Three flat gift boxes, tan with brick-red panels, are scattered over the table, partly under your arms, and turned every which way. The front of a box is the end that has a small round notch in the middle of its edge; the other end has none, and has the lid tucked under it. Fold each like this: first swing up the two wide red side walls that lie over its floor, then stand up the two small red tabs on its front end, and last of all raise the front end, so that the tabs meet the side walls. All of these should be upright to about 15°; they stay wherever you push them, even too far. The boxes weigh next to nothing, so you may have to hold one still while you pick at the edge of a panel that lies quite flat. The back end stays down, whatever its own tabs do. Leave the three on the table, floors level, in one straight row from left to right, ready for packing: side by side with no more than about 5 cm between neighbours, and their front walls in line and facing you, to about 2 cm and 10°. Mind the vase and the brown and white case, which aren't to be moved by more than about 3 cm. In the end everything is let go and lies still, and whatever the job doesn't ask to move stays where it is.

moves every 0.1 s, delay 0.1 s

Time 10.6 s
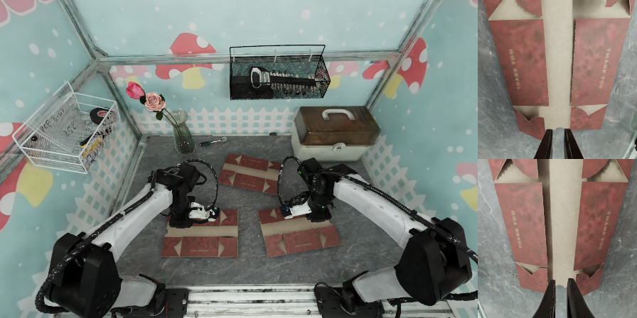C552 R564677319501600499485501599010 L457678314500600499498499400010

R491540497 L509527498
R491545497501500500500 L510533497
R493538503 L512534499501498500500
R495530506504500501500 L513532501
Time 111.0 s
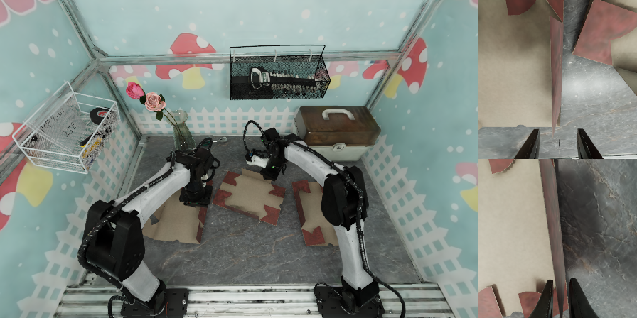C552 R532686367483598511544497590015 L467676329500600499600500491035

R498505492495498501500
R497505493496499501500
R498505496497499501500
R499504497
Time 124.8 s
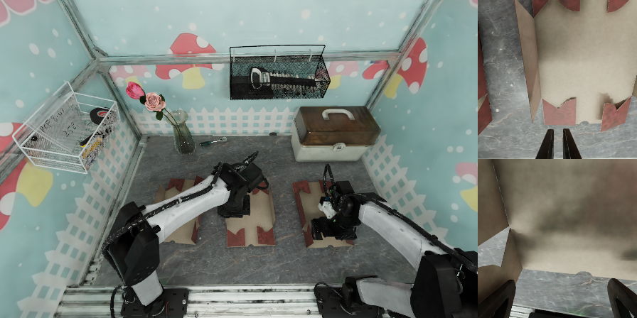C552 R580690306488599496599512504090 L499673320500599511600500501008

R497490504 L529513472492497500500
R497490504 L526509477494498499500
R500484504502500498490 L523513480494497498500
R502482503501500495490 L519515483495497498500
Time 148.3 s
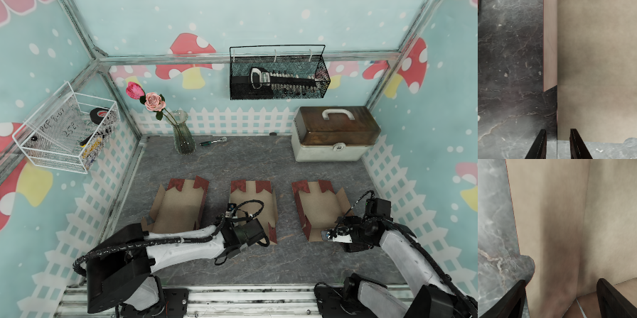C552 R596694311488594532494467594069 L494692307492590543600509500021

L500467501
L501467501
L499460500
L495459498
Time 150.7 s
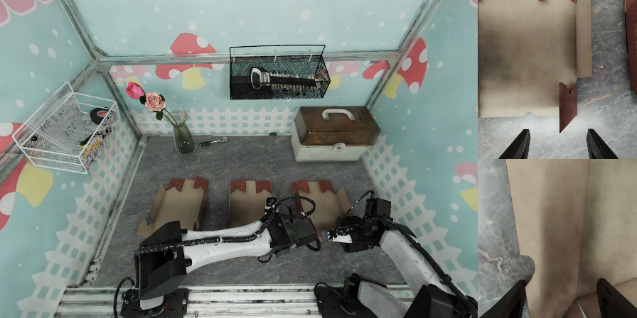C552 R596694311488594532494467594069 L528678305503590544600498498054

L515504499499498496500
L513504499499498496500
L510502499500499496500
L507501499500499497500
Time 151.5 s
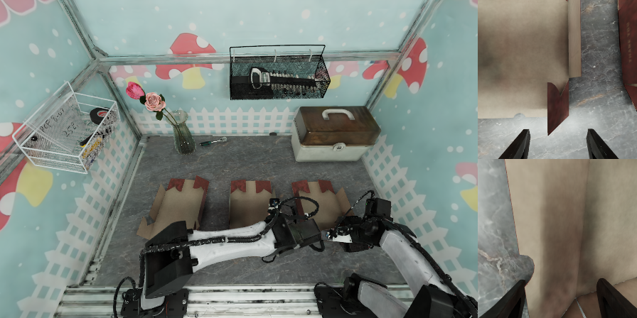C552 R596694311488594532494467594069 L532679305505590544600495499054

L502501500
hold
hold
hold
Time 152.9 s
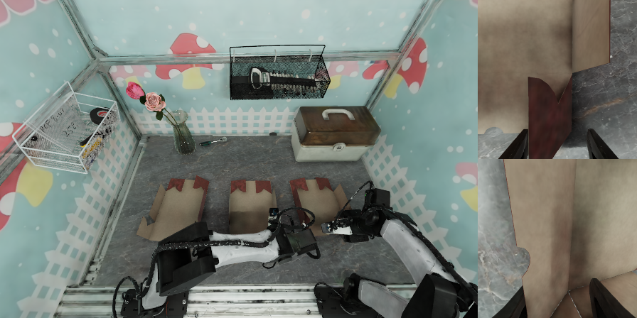C552 R596690316487595529491469595051 L534695304505590543600494500054

R502500498480503498486 L498502502
R502501496480503497492 L497501502
R503503493479504497488 L500499502503500502500
R502503490479503497491 L504497501502500502500
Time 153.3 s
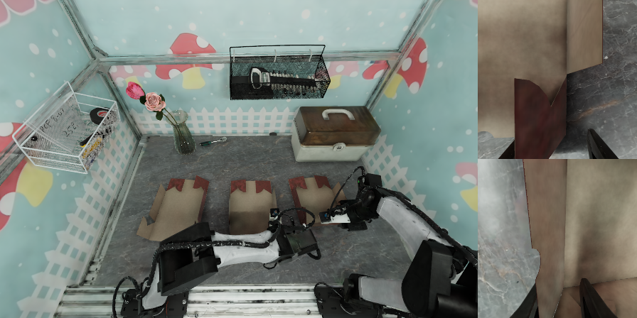C552 R595688321487598513491486599032 L535695305507590544600492500054

R503503487483503497487 L506495501
R503503484488503497491 L509492502
R503503483491503497500 L505492502502500501478
R502503485493502498500 L502494502502500501478
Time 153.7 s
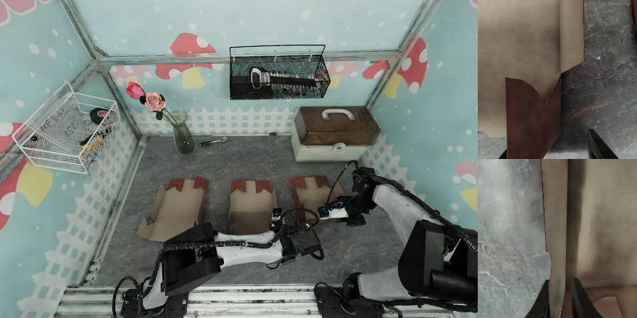C552 R595688321488599504492495600019 L538694305507589544600492500044

R502502487494502498481 L499496501502500502477
R502502487494502498481 L499497501502500502488
R502503488495502498494 L499497501502499502494
R501505485493501499500 L500497502
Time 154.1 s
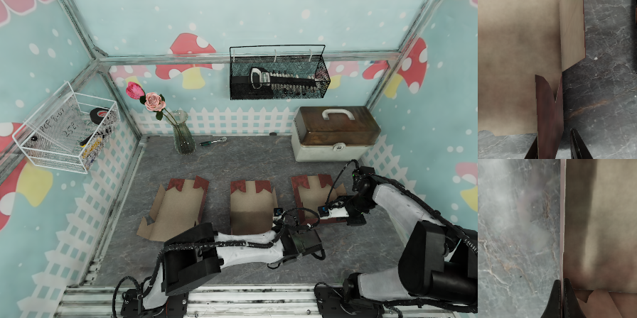C552 R595688321489599504493495600001 L538694305507589545600493500022

R501505488495500499500 L500497502
R501505489496499499500 L499498501
R501505490496499499500
R501504491496498499500
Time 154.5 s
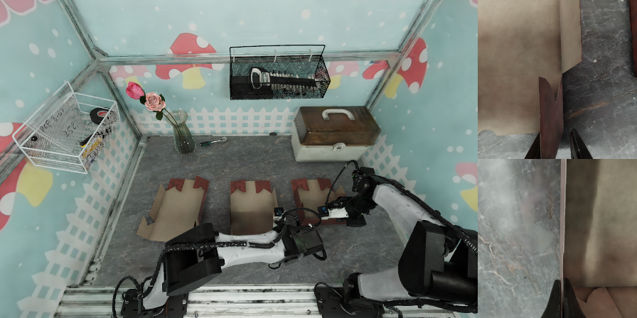C552 R595688320489599503495497600001 L538693305505589546600494501022

R501504491496498499500 L500500500500500500478
R501504491496498499500 L501500500500501499478
R501504491496499499500 L501500500500501500493
R501504491496499499500 L499501499
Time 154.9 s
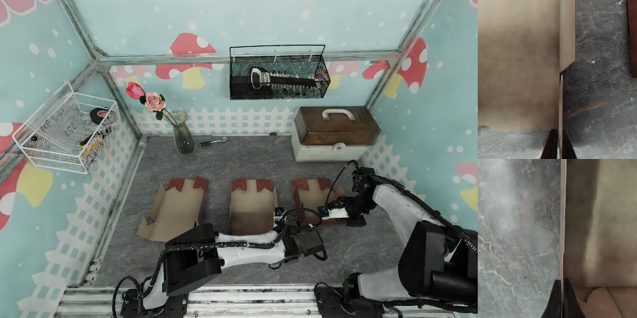C552 R595688320489599503495497600001 L538693305506588547600493501001

R501504491496499499500 L498501499
R501504491496499499500 L499501500
R501504491496499500500 L499502499
R501504491496499500500 L499501499
R501504491496499499500 L499496501492500500499
R500504491496498499500 L499491503485500500499
R501504491496499500500 L501488504480500499499
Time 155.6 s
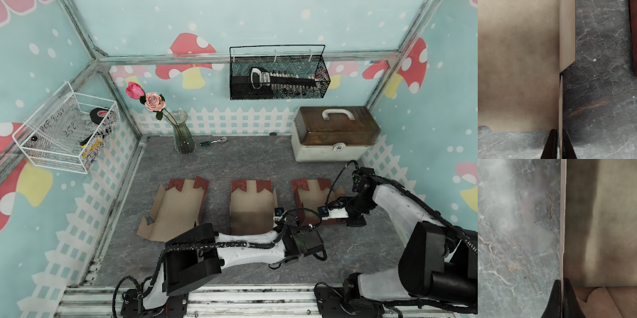C552 R595688320489599503495497600001 L538693305505590544600494500002

R501504491496499500500 L501488506477500499499
R501504491496499500500 L499492503475502501499
R500504491496498500500 L498494499473503502499
R500504491496498500500 L497497495480503501499
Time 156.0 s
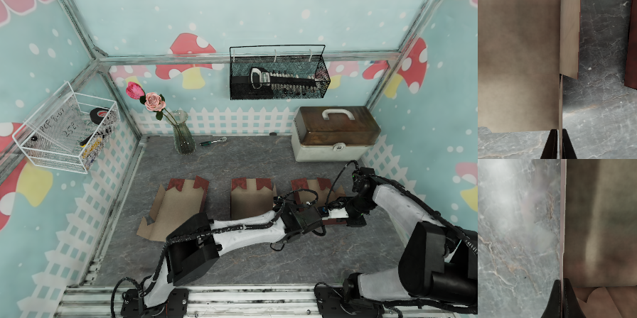C552 R595688320489599503495497600001 L539688310506597524600493504002

R500504491496498500500 L496497493481502501499
R501504491496499500500 L497496493481502501499
R501504492496499500500 L500494496482502500499
R501504491496499500500 L499494500482501499499
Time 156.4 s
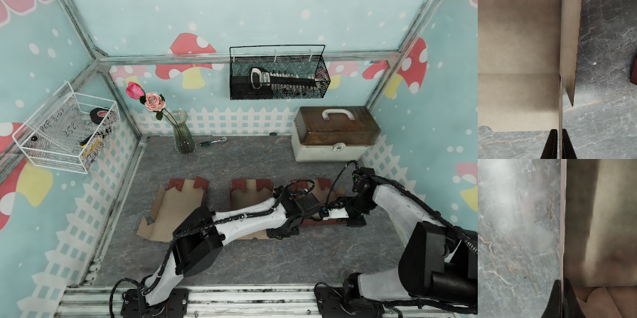C552 R595688320489599503495496600001 L539687310506600508600494504002

R500504491496499500500 L497494499481501500499
R500504492496499500500 L498494499481501500499
R500504492496499500500 L498496497485501500499
R501504492496499500500 L496498493490501500499
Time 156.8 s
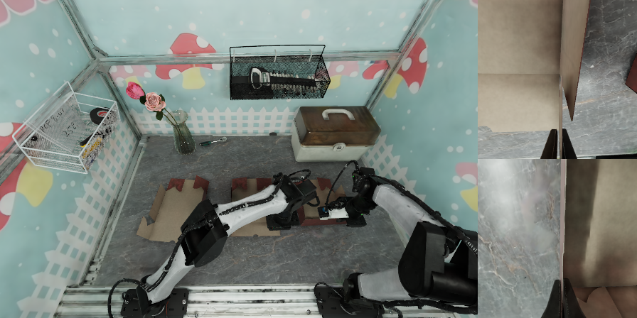C552 R595688320489599503495496600001 L539686313506600494600494505002

R501504491496499500500 L497498491493501500499
R501504492496499500500 L498498492494501500499
R500504492496499500500 L498498492494501500499
R500504492496499500500 L498498493495500500499
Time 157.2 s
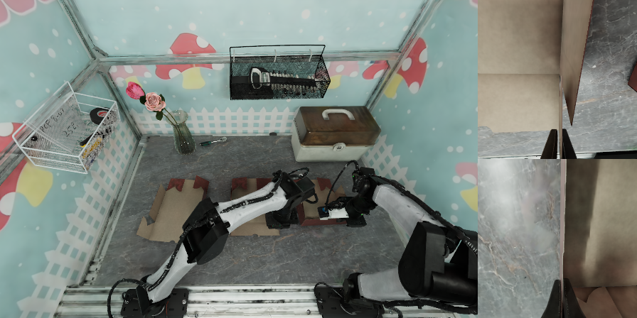C552 R595688320489599503495496600001 L538686312506599491600495504002

R500504492496499500500 L499498496496500500499
R501504492496499500500
R501504492496499500500
R501504492496499500500 L501500502
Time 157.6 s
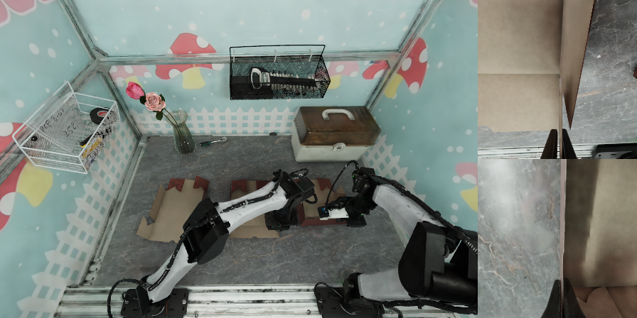C552 R595688320489599503495496600001 L538685310505599487600495504002

R500504492496499500500 L501500502
R500504492496499500500 L501500502
R500504492496499500500
R501504492496499500500 L501500502
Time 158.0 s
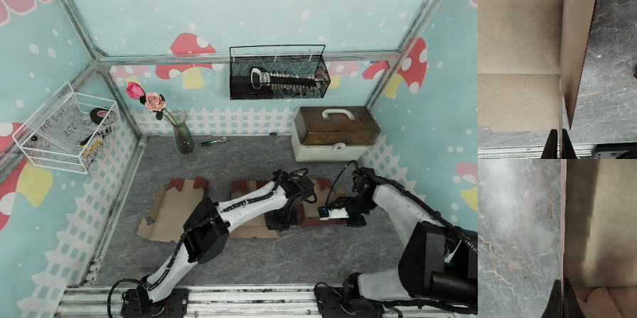C552 R595688320489599503495496600001 L538685310505599487600495504001

R501504492496499500500
R501504492496499500500
R500504492496499500500 L500500501501499500521
R500504492496499500500 L501500501501499500521
R501504492496499500500 L501500501501500500515
R501504492496499500500
R501504492496499500500
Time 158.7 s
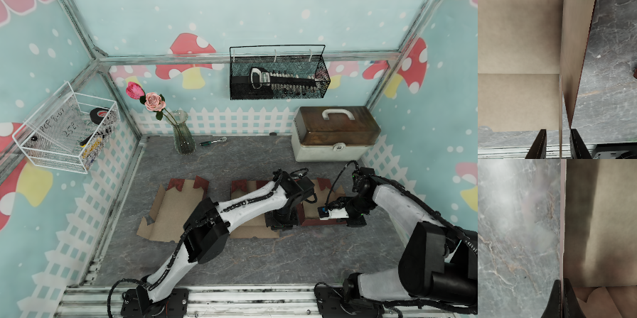C552 R595688320489599503495497600001 L538685310505599487600495504021

R500504492496499500500
R500504492496499500500
R500504492496499500500
R501504492496499500500 L500488492
R501504492496499500500 L500476483
R501504492496499500500 L499475483
R500504492496499500500 L495464482505500500500
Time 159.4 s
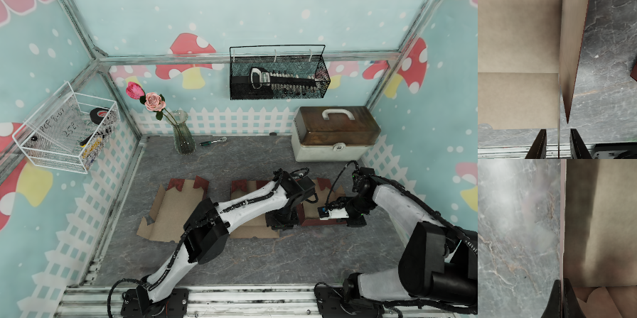C552 R595688320489599503494497600001 L539684310505599488600495504021

R500504492496499500500 L490453484511499499500
R500504492496499500500 L488452489512499499500
R501502492496500500500 L474458492510499499505
R501500492496500500500 L460471497507500501505
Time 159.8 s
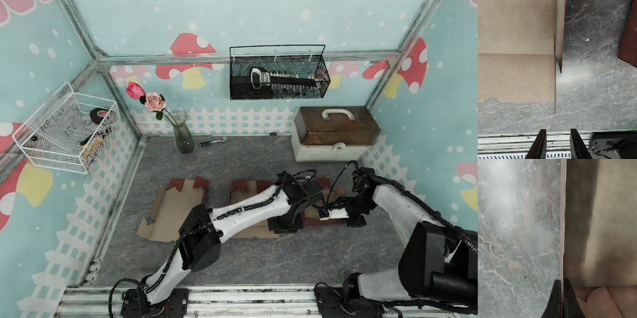C552 R595688320489599503494497600001 L538675305506600496600494503022

R501498492496500500500 L450482499506500502500
R499495492496500500500 L451482504507501500500
R498491492496500500500 L454481506508502498500
R497488493496500500500 L456482506508503498500
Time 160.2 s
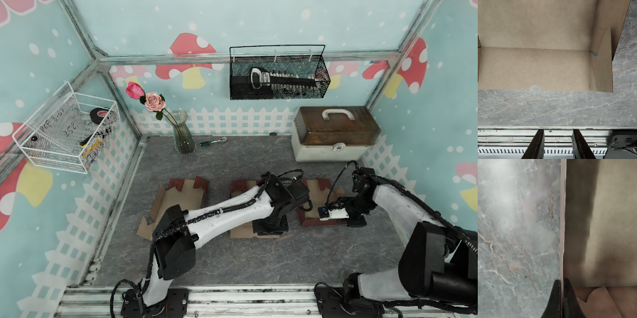C552 R596688318490599500494500600001 L522671304501600500600499504026

R487488500 L456485505508504498509
R479489511504502501500 L454487505508504499509
R473489519507503501500 L454489505508504499500
R471489523509506502500 L454489505508504499500
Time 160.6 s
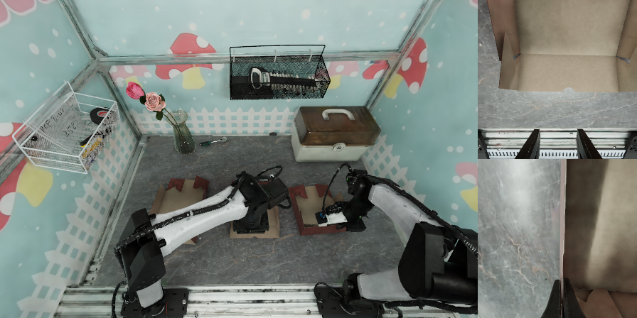C552 R591688313492599490491509599001 L508668305501600506600499503034

R470489524510507502500 L454491505508504499500
R469489526510508503500 L454492505508505499500
R473489527510508503500 L454493505508505500509
R476489528511507504500 L454494504508505500509
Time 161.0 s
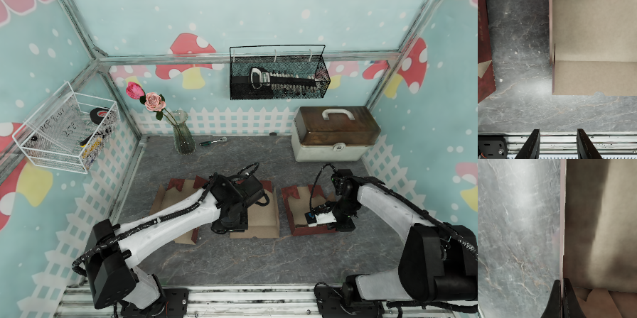C552 R584688313494599489492510599001 L495667306501599511600499502036

R478489529511507504500 L454496504507505500505
R482490529511506505500 L453498503507505501505
R486491530511505505500 L453498503507506501500
R489491530512505505500 L454499502507506501500
